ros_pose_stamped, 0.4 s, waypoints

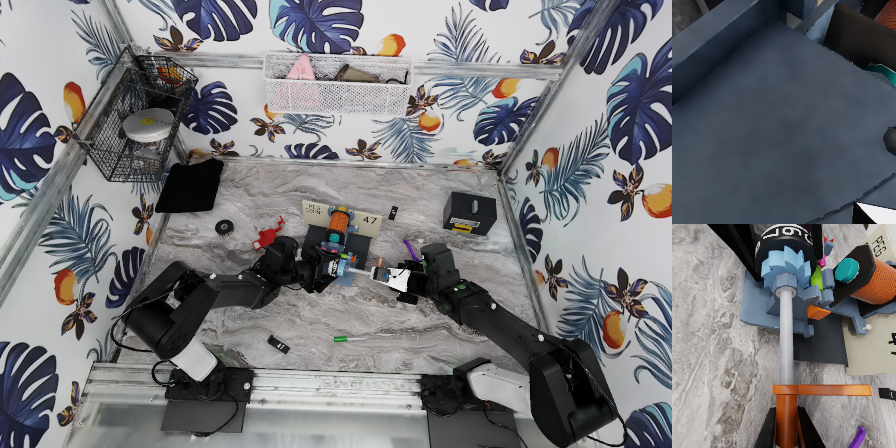R 259 -120 104, 44 62 -65, 89 -19 42, 14. L 288 18 101, 40 -81 -43, 62 -12 78, 57. Camera -144 17 936, 56 0 -83, 3 -100 2
right_pose: {position: {x: 0.2589, y: -0.1203, z: 0.1042}, orientation: {x: -0.653, y: -0.632, z: -0.411, w: 0.076}}
right_gripper: {position: 0.0141}
left_pose: {position: {x: 0.2877, y: 0.0176, z: 0.1010}, orientation: {x: 0.746, y: 0.399, z: -0.019, w: 0.532}}
left_gripper: {position: 0.0565}

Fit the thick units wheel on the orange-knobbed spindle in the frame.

right_pose: {position: {x: 0.2619, y: -0.1101, z: 0.1041}, orientation: {x: -0.652, y: -0.633, z: -0.411, w: 0.071}}
right_gripper: {position: 0.0000}
left_pose: {position: {x: 0.2877, y: 0.0176, z: 0.1007}, orientation: {x: 0.747, y: 0.398, z: -0.019, w: 0.532}}
left_gripper: {position: 0.0424}
